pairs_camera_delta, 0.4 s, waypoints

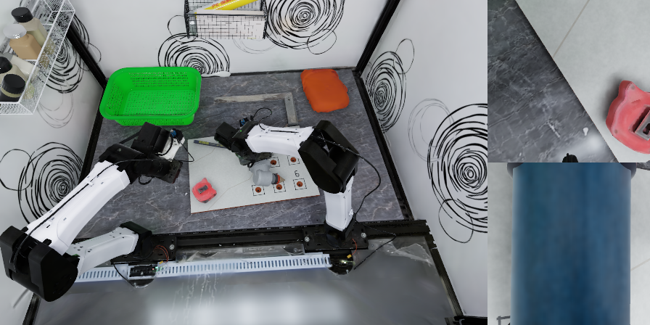R 52 -34 921, 27 2 96, 92 -28 -26, 58. L -220 22 808, 17 12 98, 91 35 -20, 0. Camera 858, -2 -47 -88

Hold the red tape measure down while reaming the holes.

R: position x=+31 y=-1 z=-7 rotation rx=+3.6 ry=+9.1 rz=-1.5 grip=-42 | L: position x=-10 y=-11 z=-6 rotation rx=+0.0 ry=-1.3 rz=-2.4
